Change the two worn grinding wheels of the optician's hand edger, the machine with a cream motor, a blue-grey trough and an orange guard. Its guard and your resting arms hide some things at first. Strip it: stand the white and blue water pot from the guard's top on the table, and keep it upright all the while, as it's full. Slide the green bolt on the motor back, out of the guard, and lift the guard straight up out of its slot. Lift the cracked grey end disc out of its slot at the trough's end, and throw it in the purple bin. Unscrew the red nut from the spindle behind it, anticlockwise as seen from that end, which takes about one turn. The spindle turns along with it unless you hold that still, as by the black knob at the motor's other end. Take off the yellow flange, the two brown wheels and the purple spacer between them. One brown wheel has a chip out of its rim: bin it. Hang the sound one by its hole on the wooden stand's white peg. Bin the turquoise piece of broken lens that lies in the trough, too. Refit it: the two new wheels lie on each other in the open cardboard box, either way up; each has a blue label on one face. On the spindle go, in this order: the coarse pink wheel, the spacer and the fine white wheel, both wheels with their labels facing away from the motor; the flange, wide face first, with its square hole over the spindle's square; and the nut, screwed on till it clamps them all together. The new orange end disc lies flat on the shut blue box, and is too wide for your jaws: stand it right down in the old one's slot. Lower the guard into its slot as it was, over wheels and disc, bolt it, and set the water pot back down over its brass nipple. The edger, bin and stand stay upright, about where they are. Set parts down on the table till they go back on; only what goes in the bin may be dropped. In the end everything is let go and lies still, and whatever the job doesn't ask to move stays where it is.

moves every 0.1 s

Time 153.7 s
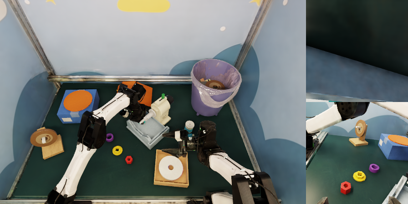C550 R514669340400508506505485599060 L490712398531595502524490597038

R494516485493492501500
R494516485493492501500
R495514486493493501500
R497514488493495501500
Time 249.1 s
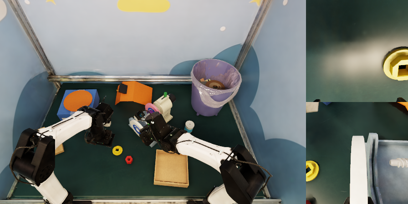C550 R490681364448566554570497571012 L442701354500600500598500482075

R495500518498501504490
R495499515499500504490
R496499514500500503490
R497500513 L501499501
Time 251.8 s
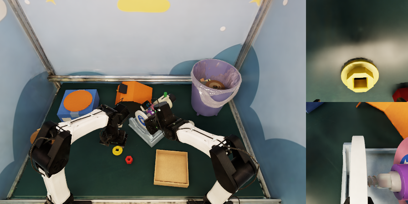C550 R495683378447564555572500569012 L457704354500600495599500487075

R507501507 L502509497499496500500
R505501503 L502512497
R500502498 L502517496
R498502496 L500520494
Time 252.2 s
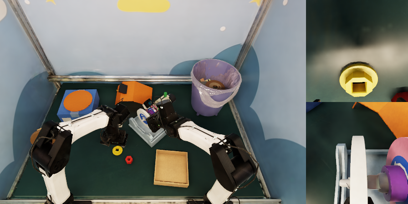C550 R497682381446564555572500570012 L458705355500600496599499489075

R498502496 L500520494
R498502497 L500516495
R499502497 L501514496
R500502498 L500514495
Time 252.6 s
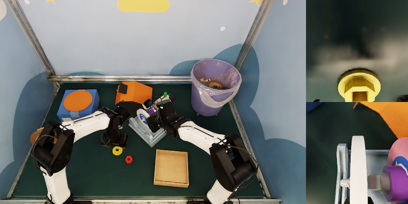C550 R497682381446564555571500570012 L458709355500600496599500489075

R500502498 L500516494
R500502498 L499517493
R500502498 L500515493
R501502499 L500511494
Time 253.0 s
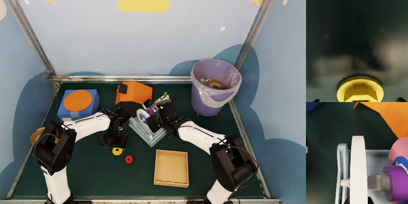C550 R497682381446564555571500570012 L457711355500600496599500489075

R501502499 L500509494
R501502499 L500508494
L500508493
L500508493
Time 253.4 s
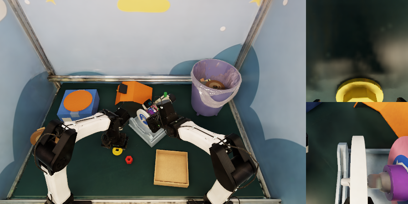C550 R497683381446564554571500570012 L457712354500600496599500490075

L499506494
L500504496
hold
hold
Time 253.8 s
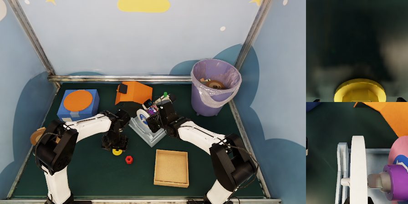C550 R497683381446564554571500570012 L457713353499600495600500491075

hold
hold
hold
R502500502 L500500500500500500460
R503500504 L500500500500500500460
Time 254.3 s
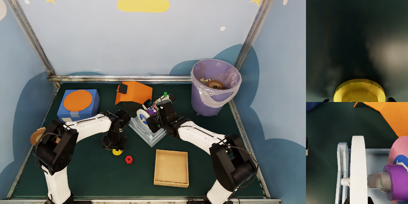C550 R497683381446564554571500570012 L457713353499600495600500491046

R504500505 L500500500500500500460
R504500506 L500499500500500500464
R506499509 L500500500500500500467
R507497510 L500500500500500501467
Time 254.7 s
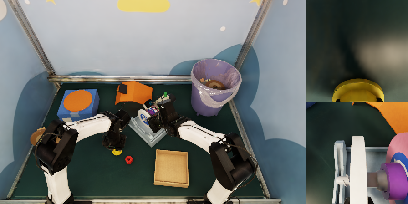C550 R498684381446565554571501570012 L457713353499600495600500491033

R508496511 L500500500500500500467
R510496513
R512496514 L500492500
R513496515502503499490 L500487500
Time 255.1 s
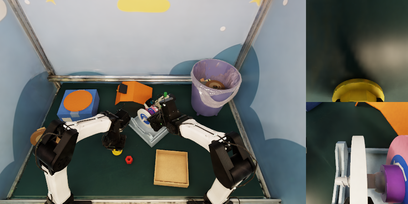C550 R499683382443564551568503573012 L457713353499600494600500491033

R514498515502504498490 L499482500
R513499514502504498490 L500482501
R512499514502504498490 L501480503
R509499511502504498490 L502479503
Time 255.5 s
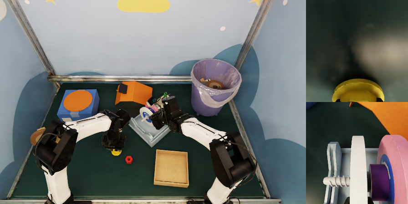C550 R501683385444564552570503571012 L457712352498600492600502491033

R505499507502502498490 L502477504
R504500506502502498490 L502476504503500499490
R504499506502502498490 L502475504503500498490
R504499506 L502475504503500498490
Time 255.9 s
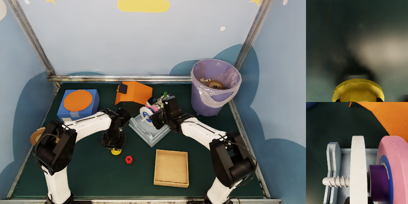C550 R502683385444564552570502572012 L457710352497600492600502491033

R503500505 L502478504504500498490
R503500505 L502481504504500498490
R503500505 L501483503503500498490
R503500504 L501484503503500498490
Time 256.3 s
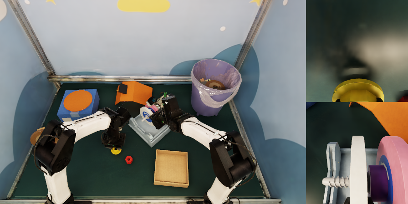C550 R502683385444565552570502572012 L457708352497600492600502491033

R503500504 L502484504503500498490
R503500504 L502484504504500498490
R503500504 L502486505503500498490
R503500504 L501491503
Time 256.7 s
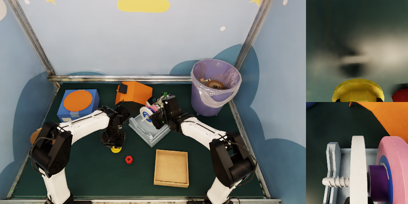C550 R502683385444565552570502572012 L458705353499600495600501491033

R503500504 L500497501
R503500504
R503500504
R503500504
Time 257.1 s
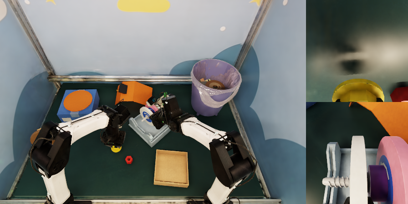C550 R502683385444565552570502572012 L458704353499600495600500491033

R502500504
R500500501
R498500499
R497499497
R496499495501503500490
R496499496
R497499496
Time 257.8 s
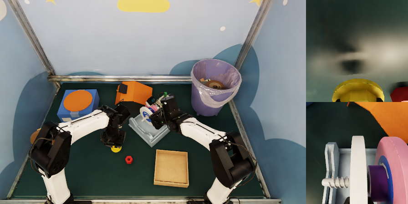C550 R501683385447565554571500570012 L458704353499600495600500491033

R497499495
R497499495
R499499497
R501499499
R502499500
R503499501
R505499502
R505499502
R504499502
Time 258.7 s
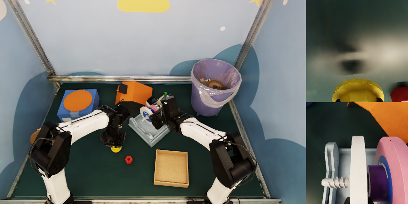C550 R501683385446565554571500570012 L458704353499600495600500491033

R504499502
R504499502
R504499502
R504499502
R504499502
R504499502
R504499502
R504499502
R504500502
R504500502
R504499502
R502499500
R500499498
R500498498
R500498498
R500498498
R500498498
R502498499
R504498501
R504499501
R505498502
R505498502
R505498502
R505499502
R504499502
R504498502
R504499502
R504499502
R504498502
R504498502
R504499502
R504498502
R504499502
R504499502
R504499502 L505498504507503497490
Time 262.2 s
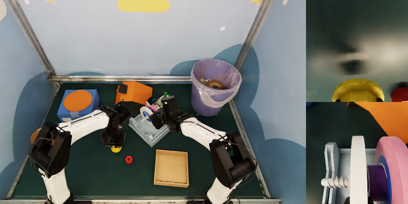C550 R502683385446565554571501570012 L458705353499600495600500491033

R504498502 L509496509514506494490
R504498502 L513491513521508490490
R504498502 L518482519526509487490
R504498502 L521478525529509486490
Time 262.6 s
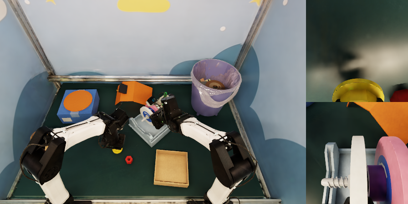C550 R502683385446565554571501570012 L459705353507600507599495484033

R504499502 L521479528530509486490
R504499502 L521481528530509487490
R504498502 L521479528530509487490
R504499502 L523476529531509486490
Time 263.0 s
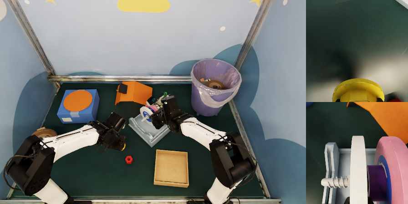C550 R502683385446565554571501570012 L462705355517595524596489475033

R505499502 L524473530532510485490
R504499502 L525472530532510485490
R504499502 L525470531533510484490
R504499502 L526467531533509484490
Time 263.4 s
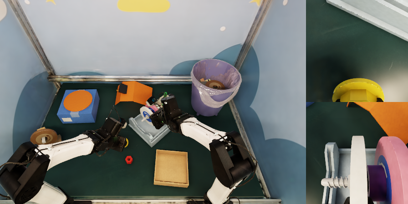C550 R502683385446565554571501570012 L466704359530586542592486463033

R504499502 L526465530534509483490
R505499502 L527461531534510482490
R504498502 L527459530535510482490
R504498502 L527456530535510481490
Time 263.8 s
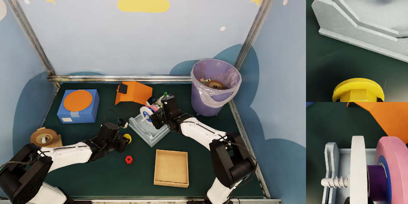C550 R502683385446565554571501570012 L470702364544568559586487451033

R504498502 L527457528535510481490
R504499502 L526460526534511482490
R504499502 L524460525534510482490
R504499502 L518459522528507485490
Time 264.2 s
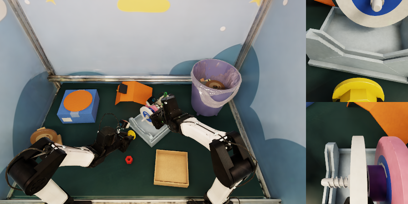C550 R502683385446565554571501570012 L476701368557548567579489440033

R504499502 L517456520528507485490
R504498502 L516456518527507485490
R505499502 L514463516525507486490
R504499502 L509468511520505489490
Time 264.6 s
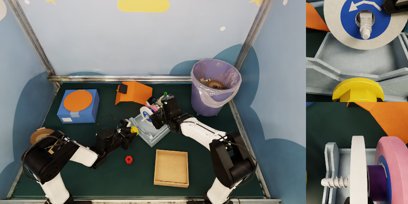C550 R502683385446565554571501570012 L480698372564532569575492434033

R504499502 L508465509520505489490
R504499502 L509464509521505489490
R504498502 L509469510521505489490
R504498502 L508471509520505490490
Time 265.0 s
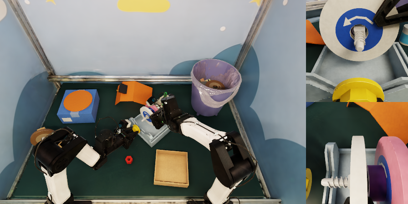C550 R502683385446565554571501570012 L481696373569522569572495431033

R504498502 L506469508517503491490
R504498502 L505465508515502492490
R504498502 L504466507513501493490
R504498502 L503471507511501494490
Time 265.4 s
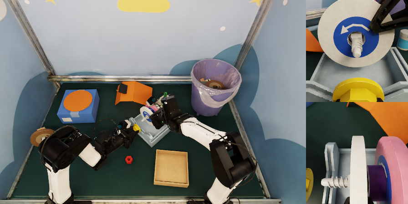C550 R502683385446565554571501570012 L482694374571515569570497429033

R504499502 L503474507510501494490
R504498502 L502475507509501494490
R504498502 L502479506507500495490
R504499502 L501487503505500497490
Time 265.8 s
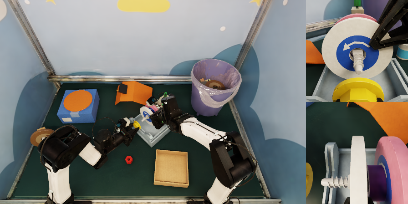C550 R502683385446565554571501570012 L483690375572508569570499428033

R504498502 L501494501
R504499502 L500498500
R504498502
R504499502 L500502500
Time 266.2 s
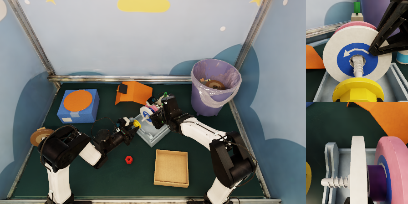C550 R502683385446565554571501570012 L483687376572505569570500428033

R504499502 L500503500
R504499502 L500503500
R504498502 L500503500
R504499502
R504498502
R504498502
R501499499
R499499496
R497499495
R497500495
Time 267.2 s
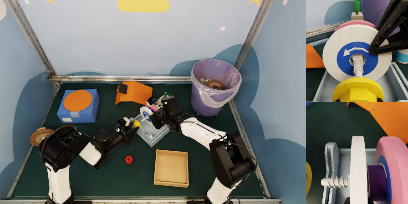C550 R502683385446565554571500570012 L483688376572505569570500428033

R498500495
R498499495
R498500495
R500500497
R502500498
R503500499
R504500500
R504500501
R505500502
R505499502
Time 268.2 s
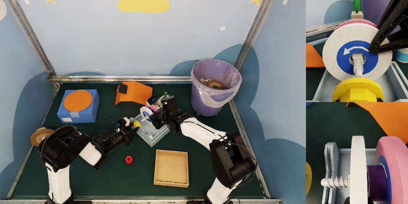C550 R502683385446565554571500570012 L483688376572505569570500428033

R505499502
R505500501
R505500501
R505500501
R505499501
R505500501
R505500501
R505500501
R505500501
R504500501
R505500501
R505500501
R505500501
R505500500
R506499499
R506499499
R506500499
R506500499
R506500499
R506499499
R506500499
R506500499
R506500499
R506500499
R506500499
R506500499
R506499499
R506500499
R506500499
R506499499
R506499499
R506500499
R506500499
R507500500
R507500501
R508500502
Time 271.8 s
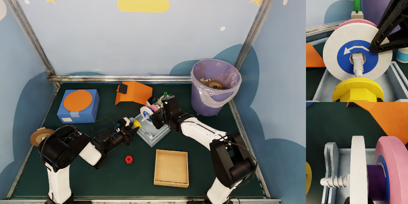C550 R502683386446565554571500570012 L483688376572505569570500428033

R508500503
R505500500
R505500501
R505499501
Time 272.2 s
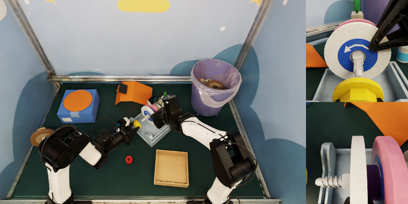C550 R503683386446564555571500570012 L483688376572505569570500428033

R505500501
R505499501
R505499501
R505499501
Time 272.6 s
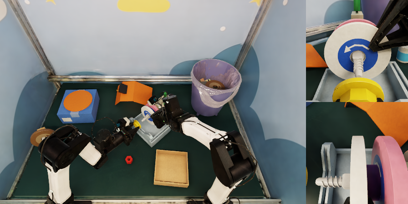C550 R503683386446564554571501570012 L483688376572505569570500428033

R505499500
R505499501
R504499501
R504500501
